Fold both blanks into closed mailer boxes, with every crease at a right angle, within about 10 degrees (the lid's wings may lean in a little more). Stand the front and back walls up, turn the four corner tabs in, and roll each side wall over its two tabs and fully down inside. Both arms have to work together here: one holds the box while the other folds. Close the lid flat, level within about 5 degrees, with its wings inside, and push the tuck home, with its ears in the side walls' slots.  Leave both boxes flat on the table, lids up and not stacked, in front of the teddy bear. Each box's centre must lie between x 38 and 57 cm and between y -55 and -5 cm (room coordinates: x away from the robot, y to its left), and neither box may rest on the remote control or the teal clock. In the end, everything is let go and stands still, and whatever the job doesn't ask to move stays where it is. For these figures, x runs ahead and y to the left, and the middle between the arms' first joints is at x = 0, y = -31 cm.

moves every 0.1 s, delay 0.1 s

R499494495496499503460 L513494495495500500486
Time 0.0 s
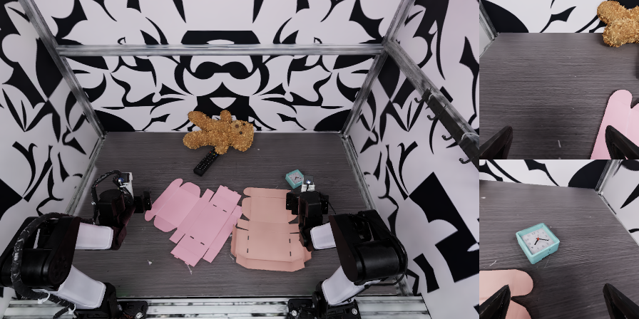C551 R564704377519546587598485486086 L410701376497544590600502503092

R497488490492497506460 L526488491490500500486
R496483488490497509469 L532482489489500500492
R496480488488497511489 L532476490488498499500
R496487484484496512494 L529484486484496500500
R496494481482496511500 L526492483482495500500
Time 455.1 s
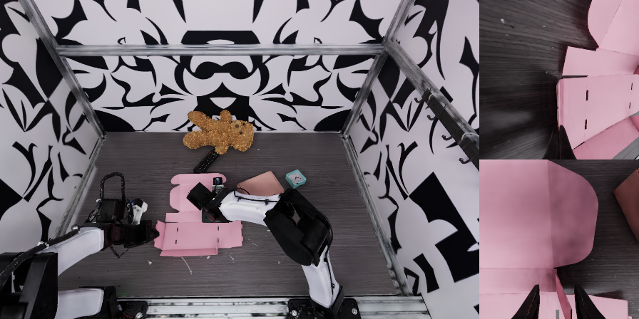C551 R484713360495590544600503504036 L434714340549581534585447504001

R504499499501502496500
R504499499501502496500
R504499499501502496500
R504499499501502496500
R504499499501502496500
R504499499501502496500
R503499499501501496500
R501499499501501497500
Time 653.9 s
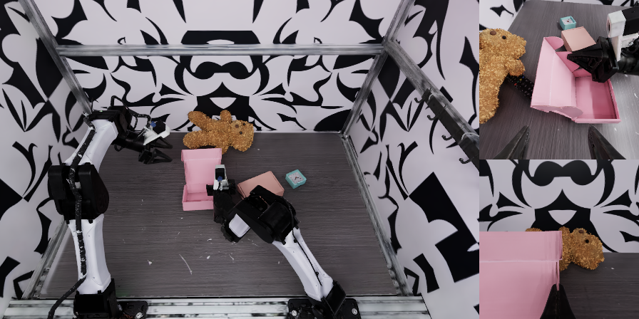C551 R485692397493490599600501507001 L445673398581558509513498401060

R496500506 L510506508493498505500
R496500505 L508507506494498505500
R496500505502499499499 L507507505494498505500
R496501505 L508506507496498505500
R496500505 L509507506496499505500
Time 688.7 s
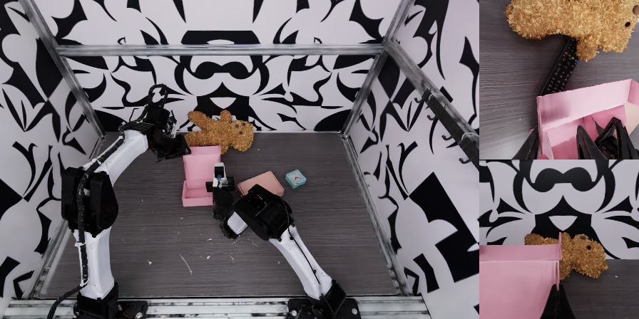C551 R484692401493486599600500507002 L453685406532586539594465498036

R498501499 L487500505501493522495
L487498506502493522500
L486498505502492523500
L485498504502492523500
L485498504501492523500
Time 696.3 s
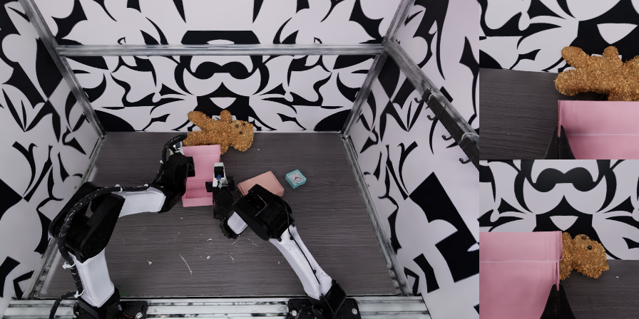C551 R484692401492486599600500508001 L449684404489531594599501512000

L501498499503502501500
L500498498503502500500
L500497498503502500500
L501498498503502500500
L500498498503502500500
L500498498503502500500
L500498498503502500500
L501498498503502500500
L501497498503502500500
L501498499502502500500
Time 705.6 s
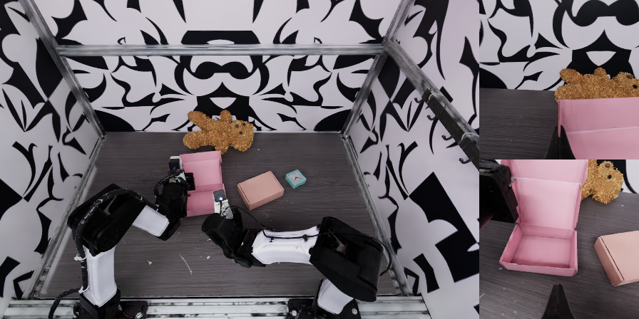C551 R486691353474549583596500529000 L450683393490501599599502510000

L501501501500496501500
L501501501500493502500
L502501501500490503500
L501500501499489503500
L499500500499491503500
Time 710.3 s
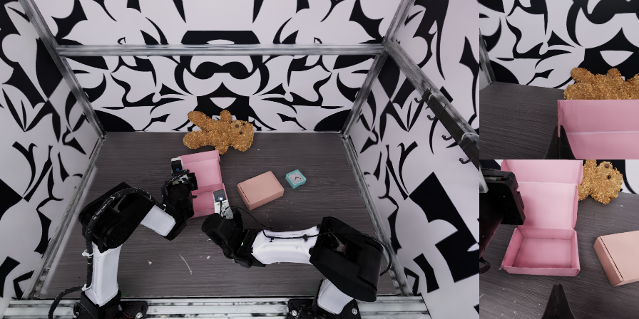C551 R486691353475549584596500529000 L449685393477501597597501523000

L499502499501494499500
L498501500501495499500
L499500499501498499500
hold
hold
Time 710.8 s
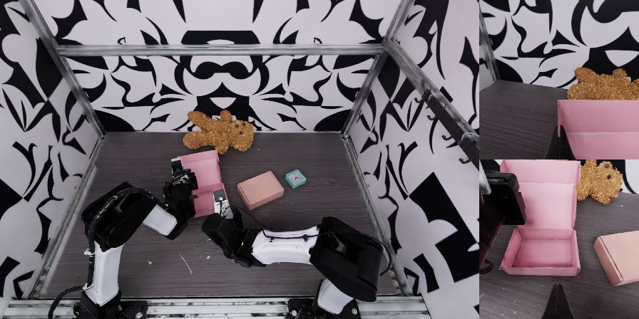C551 R486691353475549584596500529000 L448685393473501596596501527000

hold
L501499499501496499500
L501499499501493500500
L501499500501494500500
L501499500501496500500
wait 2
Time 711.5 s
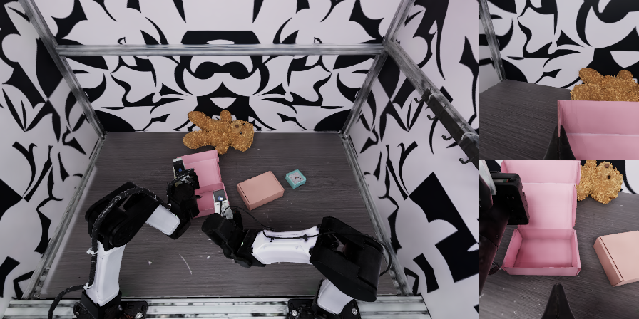C551 R486691353475549584596500529000 L448685393468501595595501532000

L501499500501500499522
L501499501501500499522
L501499501501500499516
L501498501
L501498501
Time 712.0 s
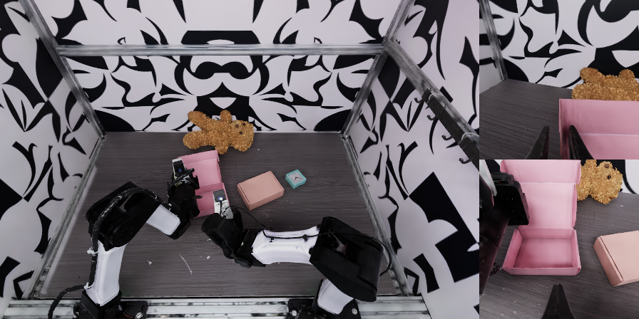C551 R486691353475549584596500529000 L448686393467501594594501533022

L502497501
L502497501
L502497501
L505497490
L508496480
L511496470
L508494465
L501489476503499498500
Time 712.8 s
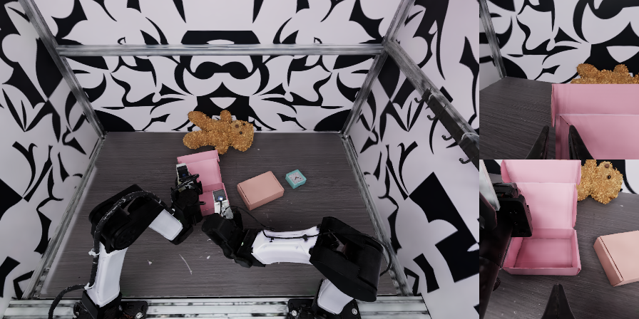C551 R486691353475549584596500529000 L453689385469503595595504531022

L496484487504498497500
L493478495500504499540
L493475496496511502540
L493473497492518504530
L496476499490522505510
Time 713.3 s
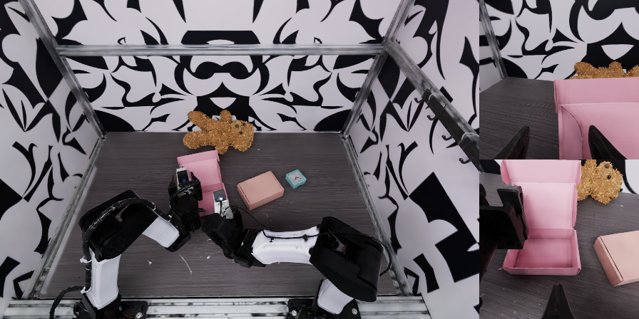C551 R486691353475549584596500529000 L451680382476504597597506523068

L501486499487525507505
L505494498485527508500
L506498497483528509500
L506498495483528510500
L506498493483528510500
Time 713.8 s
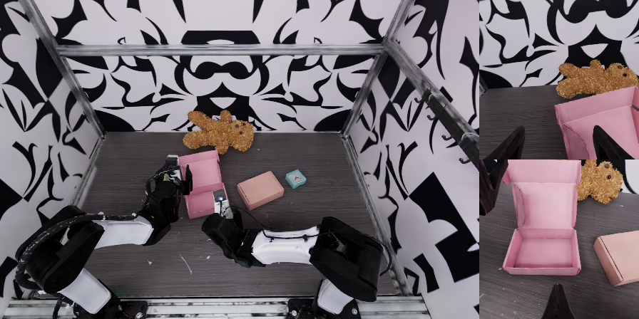C551 R486691353475549584596500529000 L449673383499516599599513499070

L508496493484528510500
R495511501500500500540 L512494499485529509500
R491522503501500500540 L514492504486529507500
R487533504501499500540 L515493507486529507500
R486541504501499499521 L516494506486529507500
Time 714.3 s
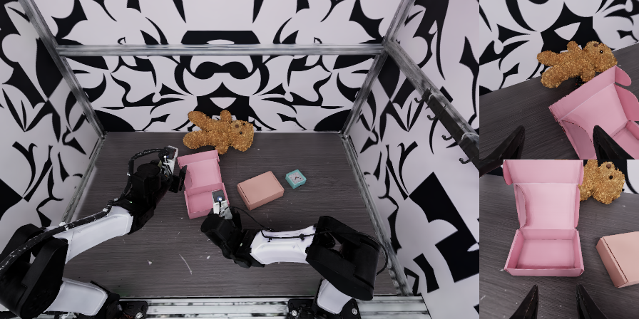C551 R484697354474549583595499530051 L450670387526537589591520465070

R486539505501499500514 L516497505486529507500
R483534506502499502500 L516502504485529507500
R485527507503501503500 L514504503485529507500
R486521507503502503500 L513501503485529506500
R487515509503503503500 L513500501486528506500
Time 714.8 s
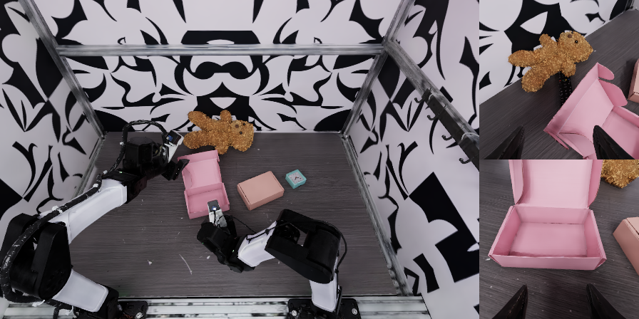C551 R481711354475550583595497531060 L453669394546554570575519437070

R486511511504504504500 L513502499486528506500
R487512511504505503500 L514506496485528506500
R489515510503505503500 L514509495485527505500
R492512507502504502500 L510508491488521503500
R495507506501503503500 L509507489489519502500
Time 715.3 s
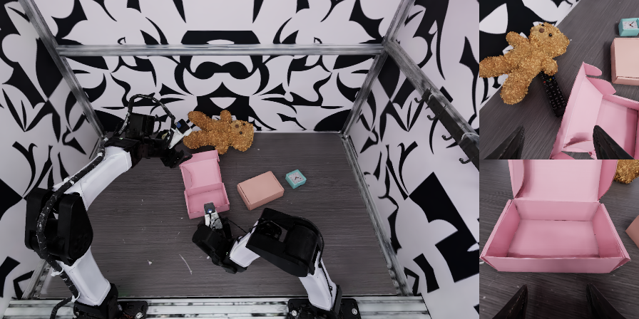C551 R477715357477547585596497528060 L457670398556567549555515418070

R496502505501503503500 L508505489489518502500
R497502504501502502500 L508501494490518502500
R497503504 L505501492492513500500
R498503503 L503503489491512500500
R498504503 L503503489490512500500
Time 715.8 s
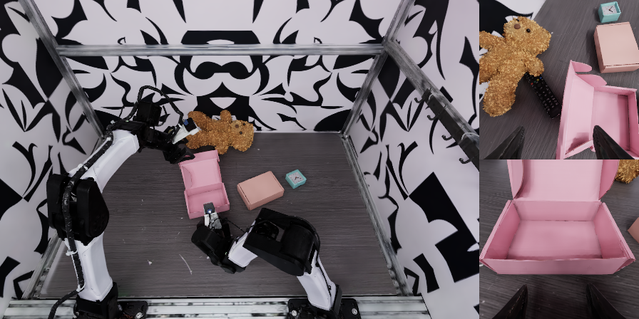C551 R477715357476546585596499527060 L459672399559574533539510409070

R498504503 L505500496491514500500
R498504503 L505502494491513500500
R498504503 L503503489491509499500
R498504503 L501501485492506498500
R498504503 L500497486494504497500
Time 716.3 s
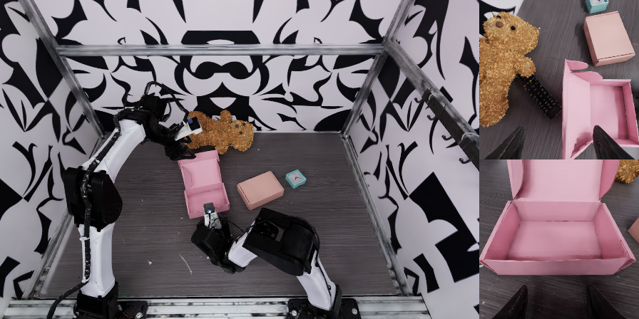C551 R477715357477546586596499527060 L460674400559578521528505404070

R498503502 L501495490496503496500
R498503503 L502495492497502495500
R499503502 L502496493497502495500
R499503502 L502496494497501495500
R499504502 L501496494497501495500
R499504502 L501496494497501495500
R499504502 L501496494497501495500
R499504502 L501496494497501495500
R499504502 L501496494497501495500
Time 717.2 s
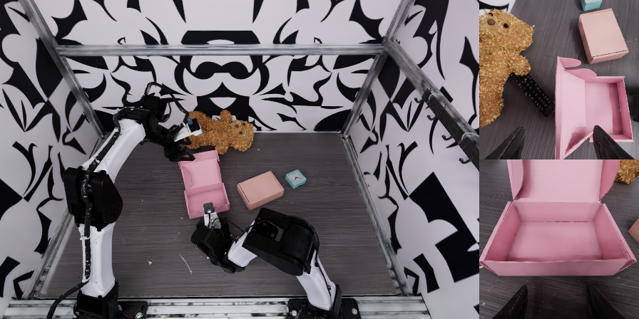C551 R477715357477546586596499527060 L460673399559578520527504404070

R499503502 L501497494497501496500
L501498495498501498500
L501499496
L501500497
L501499497
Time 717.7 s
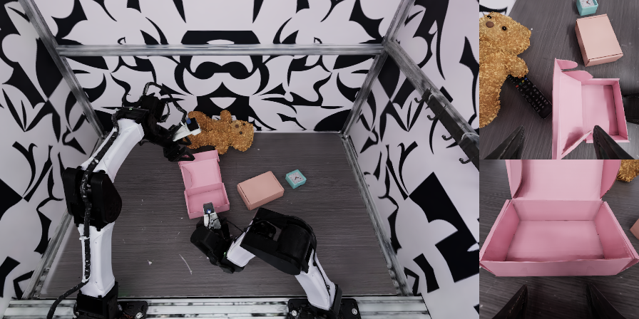C551 R476716358477546586596499526060 L460673399562576519527502404070

L501500497
L501500497
L501500497
L501500498
L501500497
L501499498
L501500498
L501499498
L501499498
L501499498
R498488500502500501514 L503507498
R496476499504500501514 L505515499499500499500
R494465499506500502508 L507521500
R492454498507500502500 L508519503501500499500
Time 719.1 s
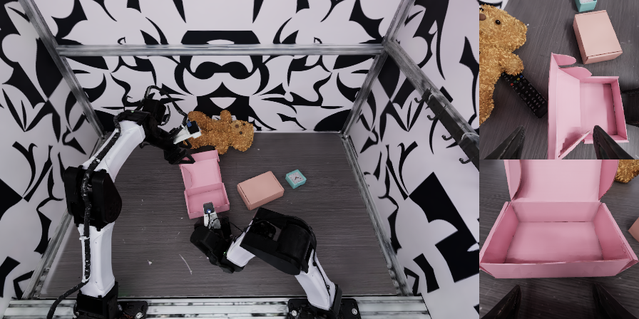C551 R476714358478544587597499525073 L460678397561577515526498404070

R482457509509497505500 L509516506
R475466519510494506500 L511515506
R479480518508494504500 L510511505502500499500
R478488520508493504500 L508505504
R478491520507492504500 L506500505
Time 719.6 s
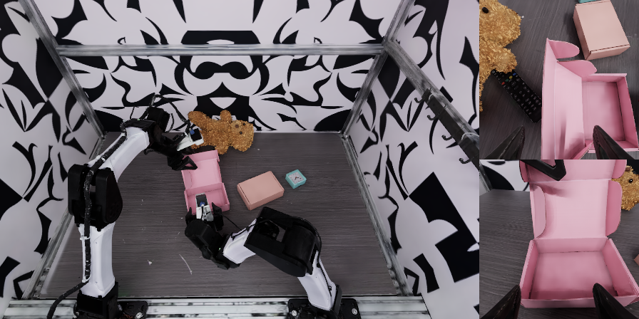C551 R469703362472533590596504528074 L462684398562577516526500403070

R475489521507492505500 L505501504
R480488515506493504500 L505501503
R482488512505493504500 L505501503500499499460
R484490510505493504500 L504501502500499499460
R485492511504493503500 L505501502500499499460
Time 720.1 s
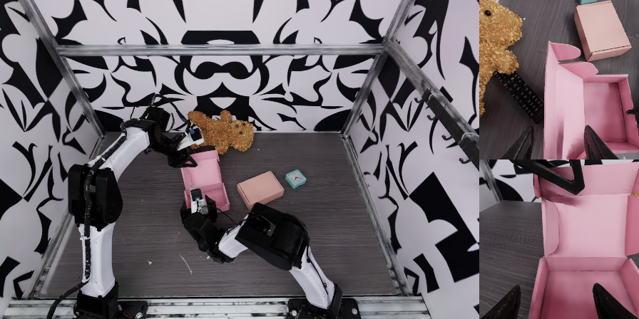C551 R462701368466526591594507533074 L462684398562577517526500403031

R487493510504494503500 L504501502500499499469
R488492508504494502500 L504502502499499499478
R488492507504495502500 L504502501
R488493507503495502500 L504502501
R489493508503495502500 L504502501
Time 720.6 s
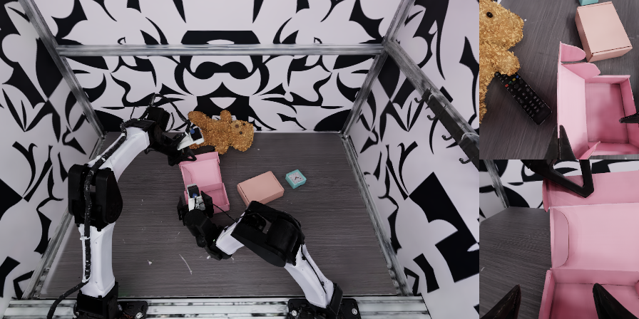C551 R459700371463522590593508536074 L462684399562576517526501403001

R491494507503495502500 L504502501
R494495504502496501500 L504502501
R495496502502496501500 L504502501
R496495501501497501500 L504502501
R496496501501497501500 L504502501
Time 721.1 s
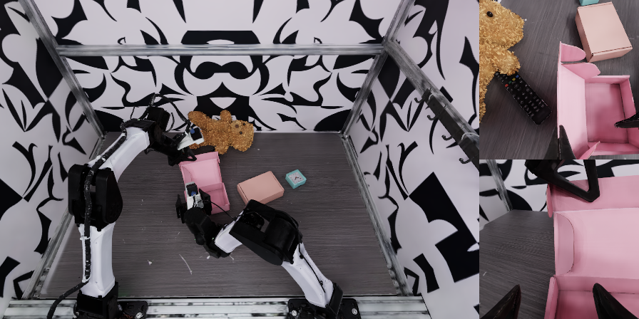C551 R457699373462520590592509537074 L462684399562576517526500404001

R496497501501497500500 L503501501
R496496501501497500500 L503500500
R496496501501497500500
R496497501501497500500
R496497501501497500500
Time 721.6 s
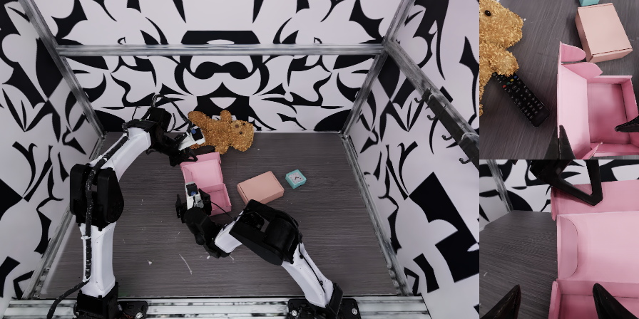C551 R457699373462520590592509537074 L463685399562576516527499404001

R497497501501497500500
R497497501501497500500
R497497501501497500500
R497497501501497500500
R497497501501497500500
R497497501
R498498501
R499498500
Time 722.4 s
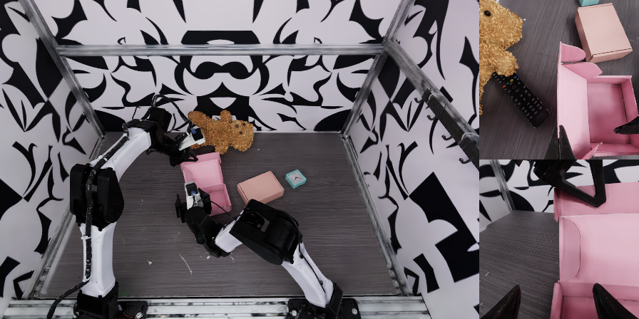C551 R457699373460519589591508540074 L463685399562576516527499404001

R499498500
hold
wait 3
R497500508
R495502515500502500500
R494504520
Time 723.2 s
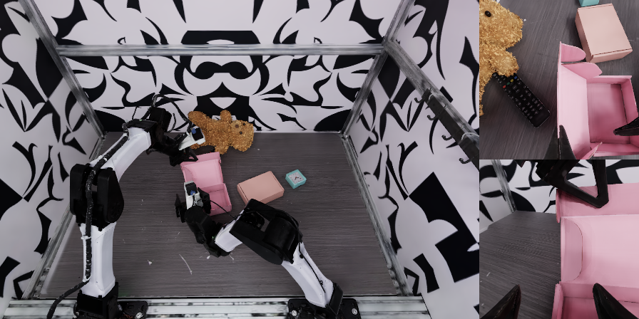C551 R456698375459518590591509540074 L463685399563576516527499404001

R495508518499502498500
R496512514499502496500
R497512507498501495500
R498511505498501496500
R499510505498501496500
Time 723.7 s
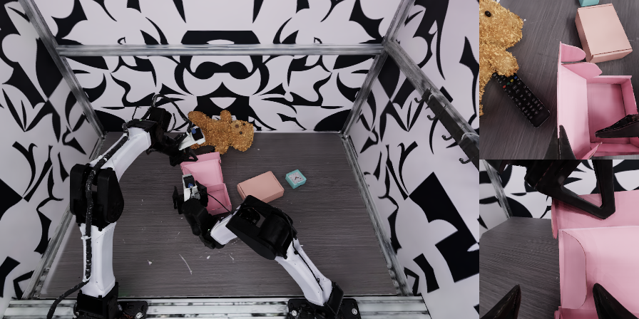C551 R453698381461517591592509537074 L463685399563576516527499404001

R498509508498501496500
R499510509498501496500
R499511509498501496500
R499511506498501496500
R500510503498500496500
